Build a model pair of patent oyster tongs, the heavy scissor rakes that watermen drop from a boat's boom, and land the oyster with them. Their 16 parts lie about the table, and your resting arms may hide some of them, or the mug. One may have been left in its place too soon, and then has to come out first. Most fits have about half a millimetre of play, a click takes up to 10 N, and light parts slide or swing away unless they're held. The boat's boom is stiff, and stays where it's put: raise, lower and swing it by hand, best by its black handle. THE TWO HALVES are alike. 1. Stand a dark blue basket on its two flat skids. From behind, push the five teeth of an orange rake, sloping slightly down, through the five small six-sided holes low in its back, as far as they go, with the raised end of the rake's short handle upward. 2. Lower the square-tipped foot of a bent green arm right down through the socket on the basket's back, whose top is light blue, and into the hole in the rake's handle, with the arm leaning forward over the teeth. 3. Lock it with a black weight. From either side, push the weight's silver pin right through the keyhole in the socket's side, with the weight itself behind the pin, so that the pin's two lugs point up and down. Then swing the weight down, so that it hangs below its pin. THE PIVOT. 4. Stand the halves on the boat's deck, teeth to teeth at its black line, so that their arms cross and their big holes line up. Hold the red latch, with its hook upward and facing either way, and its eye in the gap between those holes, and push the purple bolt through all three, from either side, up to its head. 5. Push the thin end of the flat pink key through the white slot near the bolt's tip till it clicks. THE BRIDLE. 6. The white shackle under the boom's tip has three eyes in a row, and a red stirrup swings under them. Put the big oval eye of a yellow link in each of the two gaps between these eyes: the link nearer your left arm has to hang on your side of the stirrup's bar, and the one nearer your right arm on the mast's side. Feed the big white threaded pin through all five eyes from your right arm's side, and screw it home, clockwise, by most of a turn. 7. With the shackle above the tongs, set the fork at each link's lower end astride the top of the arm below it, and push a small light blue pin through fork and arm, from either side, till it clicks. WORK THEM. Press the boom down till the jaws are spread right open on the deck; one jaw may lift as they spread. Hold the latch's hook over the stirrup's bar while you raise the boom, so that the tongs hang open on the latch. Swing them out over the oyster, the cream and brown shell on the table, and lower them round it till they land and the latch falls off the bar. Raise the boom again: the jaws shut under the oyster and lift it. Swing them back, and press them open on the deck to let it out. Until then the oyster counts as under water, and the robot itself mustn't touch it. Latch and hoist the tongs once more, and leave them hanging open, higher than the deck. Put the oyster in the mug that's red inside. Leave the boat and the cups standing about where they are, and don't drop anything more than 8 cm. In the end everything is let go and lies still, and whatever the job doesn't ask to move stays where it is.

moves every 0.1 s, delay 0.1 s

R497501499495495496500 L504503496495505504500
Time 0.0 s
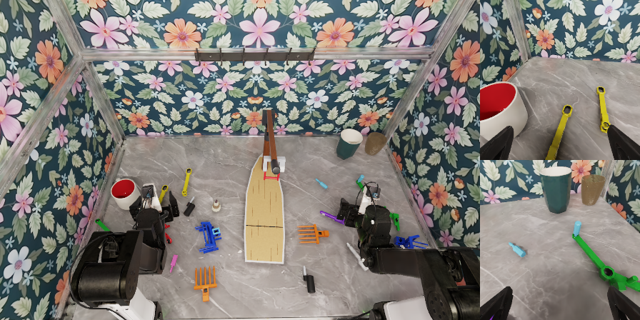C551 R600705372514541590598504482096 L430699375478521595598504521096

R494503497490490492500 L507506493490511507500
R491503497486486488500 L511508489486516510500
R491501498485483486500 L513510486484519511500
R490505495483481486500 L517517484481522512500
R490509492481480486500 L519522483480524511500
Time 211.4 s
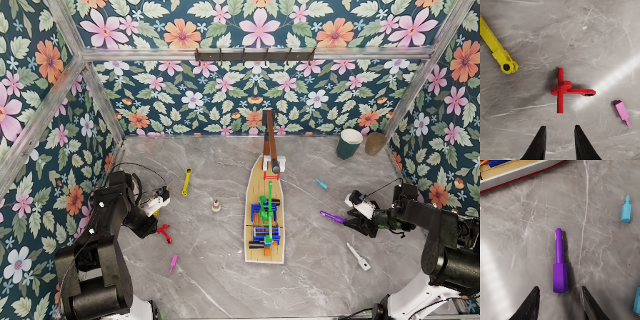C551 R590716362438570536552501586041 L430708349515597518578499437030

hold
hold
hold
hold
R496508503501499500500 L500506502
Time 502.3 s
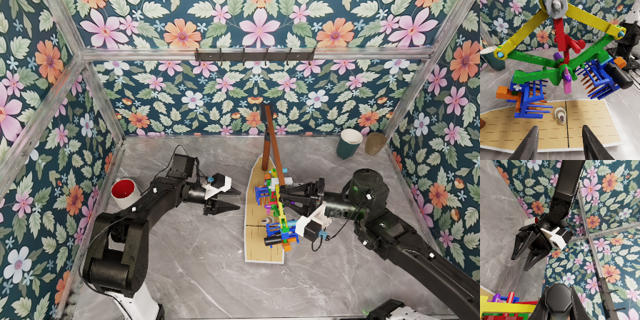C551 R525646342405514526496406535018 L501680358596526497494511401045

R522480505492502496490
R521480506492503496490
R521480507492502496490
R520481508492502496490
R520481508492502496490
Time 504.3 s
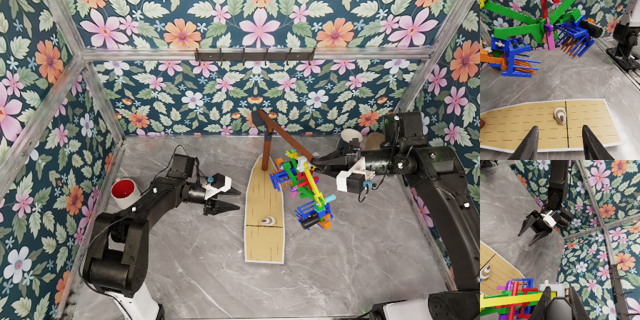C551 R544629351408534518480417552018 L501680358596526497494511401045

R504498501499504498490
R503498501
hold
hold
hold
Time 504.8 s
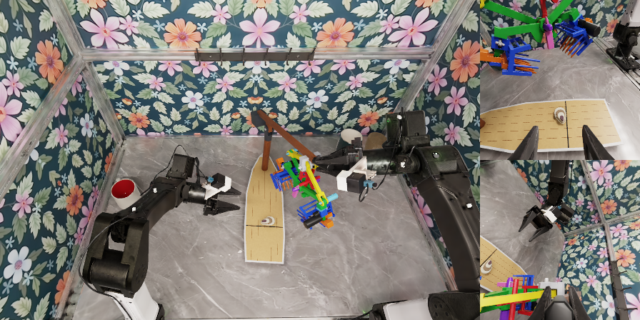C551 R545629352409536521479417552018 L501680358596526497494511401045

hold
hold
hold
hold
hold
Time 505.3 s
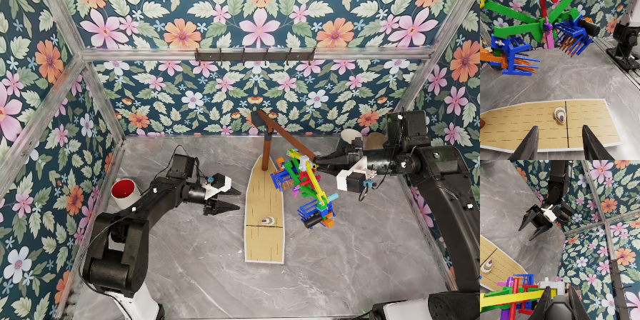C551 R546629352409536521479417552018 L501680358596526497494511401045

R500499499499500501530 L508513501498498505500
R500499499499500500530 L515527502496495510500
R498500498501498500521 L518533504495493513500
R494502497502495500500 L522537506496490514505
R494504497501495501500 L522538511497486514505
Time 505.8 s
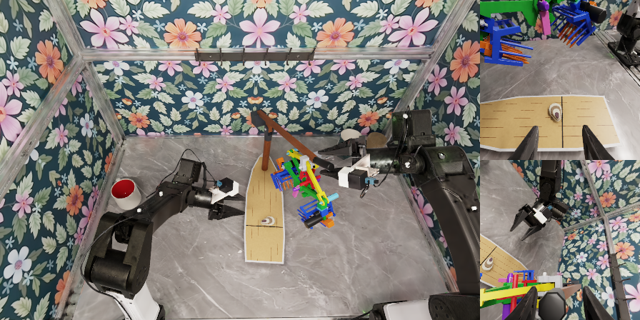C551 R547628353410537525481418554046 L505686357594534498496506400046

R495504498501496500500 L520538512497485513500
R498497489502499499500 L522537513498482510507
R502491480502502497500 L523537516499479509507
R504488478501504497500 L520533515499480507500
R507485474502506496500 L520529516500478504500
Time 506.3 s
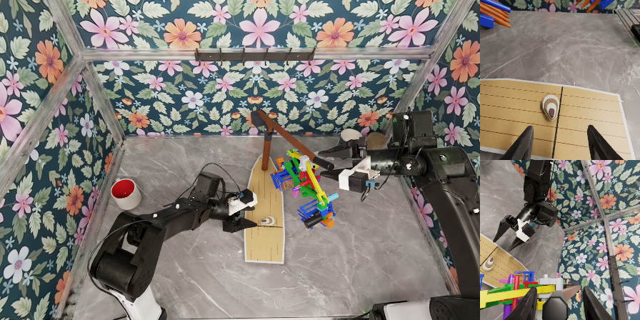C551 R547627350411538525480417553046 L514701355587548509510500401056

R507485476501507495500 L518523517502478501500
R507487479500508495500 L517521515503478499500
R506491486499507496500 L513513516503483499500
R506494489498506497500 L507503518504487498500
R505496491498506497500 L503496518505492498500
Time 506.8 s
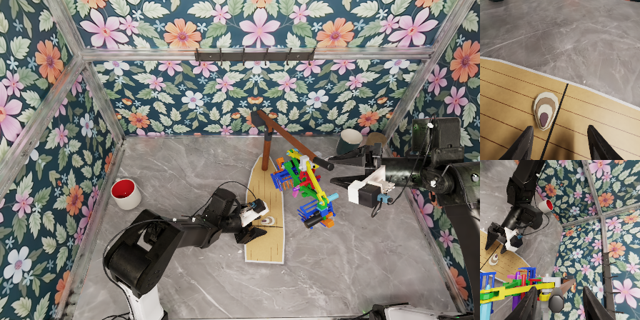C551 R549621342414540532480416550046 L519711354582553522528497404056

R505496492498505497500 L502497513504495498500
R504495491499505497500 L501500509503497499500
R504494491500505498500 L501501508503497499500
R503495491499505498500 L501502506
R504495492499504498500 L500501503
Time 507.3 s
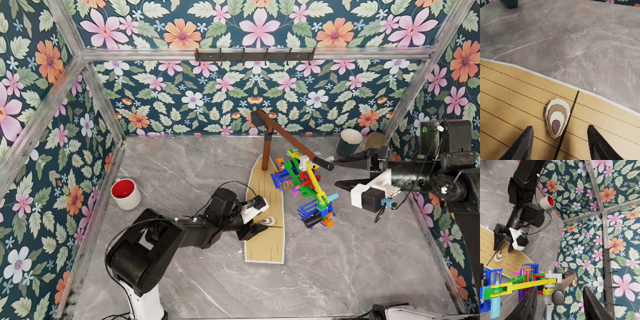C551 R551619338417543536479417552046 L520710358581550530535500406056

R503495494499504498500 L500501501
R503497497499503499500
R502499499499503499500
hold
hold
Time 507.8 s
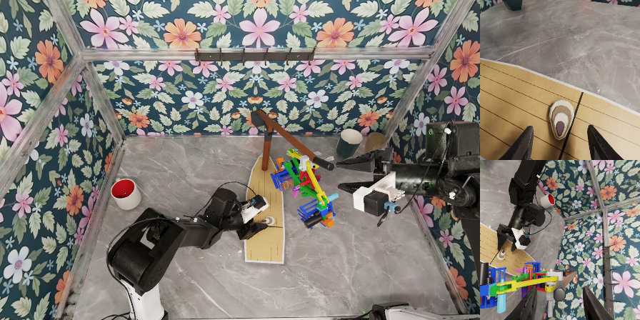C551 R551618336418544537479417553046 L520710359581550532536501407056

hold
hold
R500498499
hold
hold
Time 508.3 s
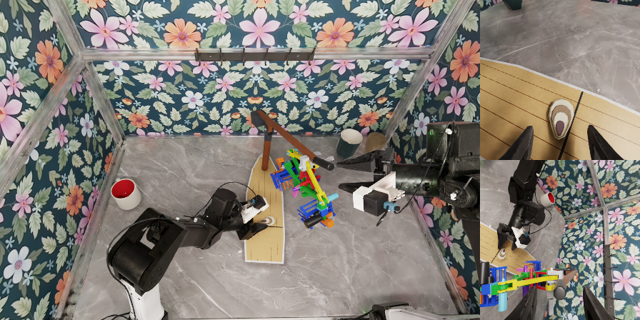C551 R552618336419545538480418553046 L520710359581550532536501407056

hold
hold
hold
L506504502
L511508503
L512507505
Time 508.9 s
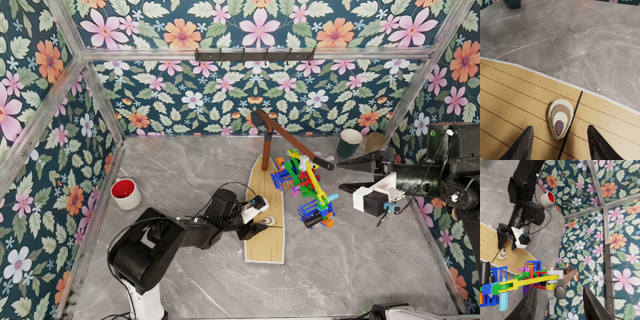C551 R552618336419545539480418553046 L520712358581551531535500406056

L513501509
L513494513504499498500
L514493514504499497500
L511493512504499498500
L509494511503499498500
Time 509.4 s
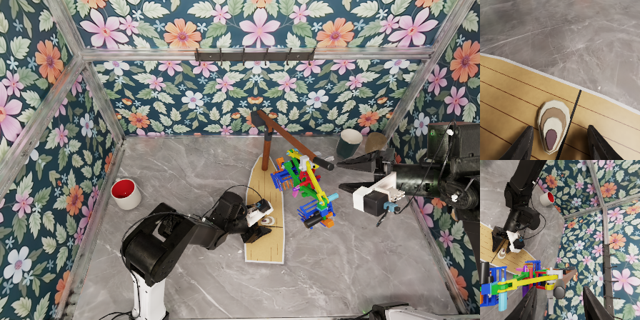C551 R552617336419544539480418553046 L524717358580553529534499406056

L508495510503499498500
L509497510503499498500
L509499509503499498500
L507499508
L505499506
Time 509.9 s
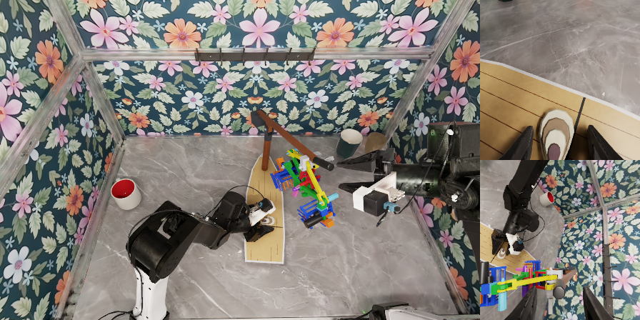C551 R552617336419544539480417553046 L526717360581551530534500406056

L503499505
L503498505
L502499505
L502498505
L502499504
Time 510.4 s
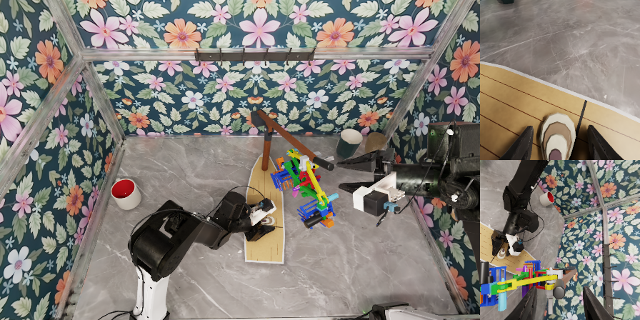C551 R552617336419544539480417553046 L527717360581550530535501406056

L501499502
hold
hold
hold
L500499500500500500460
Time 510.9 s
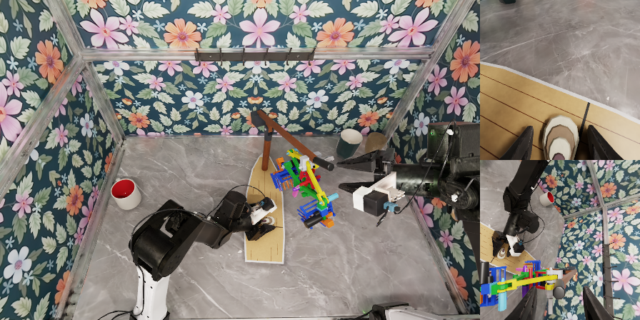C551 R552617336419544539480418553046 L527717361581550531535501406056

L500499500500500500460
L500499500500500500473
L500499500500500500480
L500499500500501500480
L500499500500501500480
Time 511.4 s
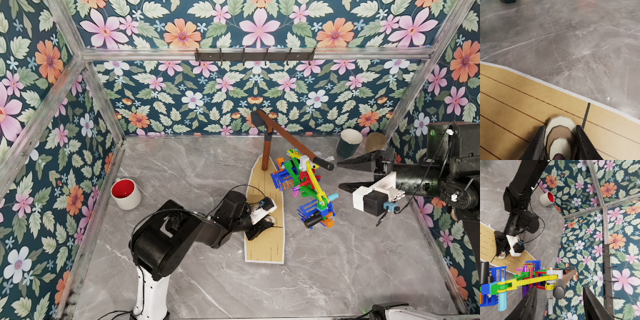C551 R552617336419544539480418553046 L527717361581550531535501407032

hold
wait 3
L496492498
L493485496
L492483495
L491482496
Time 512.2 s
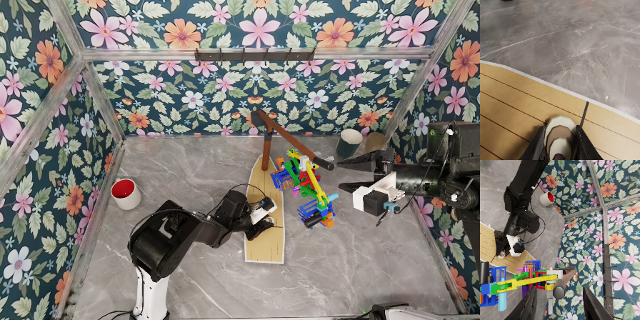C551 R552617336419544539480418553046 L527717360580551530535500406032

L487485498
L482491498
L470491497
L461488498
L467487497
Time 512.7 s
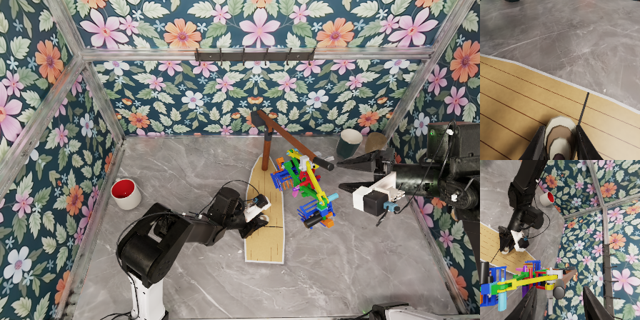C551 R552617336419544539480418553046 L520714361580552530536499407032

L472486497502502499490
L474490496501502499490
L469492501496496501490
L465493508493489503490
L463493512489485505490
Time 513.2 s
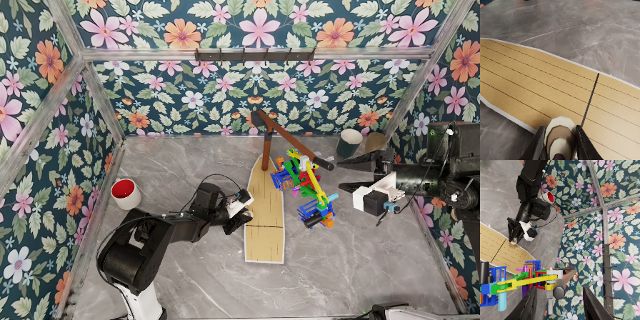C551 R552617336419544539480418553046 L507711363578553533540498408032

L462493515488481506490
L459492520487478506490
L456492521486476507490
L454492519486476507490
L453492517485475507490
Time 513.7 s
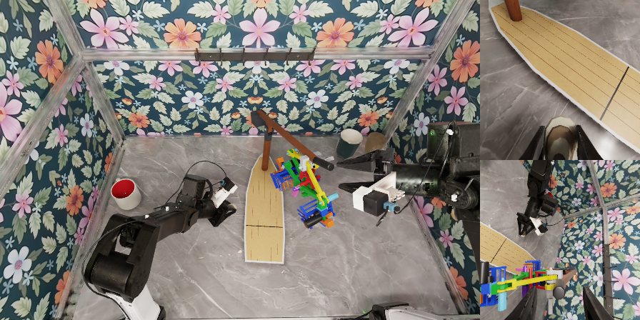C551 R552617336419544539480418553046 L493709370566564540560488421032

L452492514485475507490
L451492513485475507490
L450492511486475507490
L449492510486475507490
L464495505490481505490
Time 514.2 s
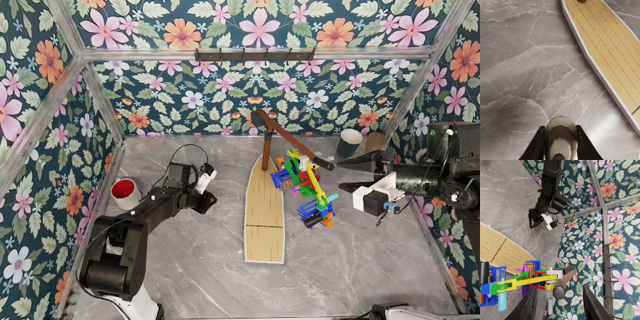C551 R552617336419544539480418553046 L475706377548576544581481445032

L464495504489481505490
L461496503488480506490
L467495504491484505490
L462497504490482506490
L459501501487480506490
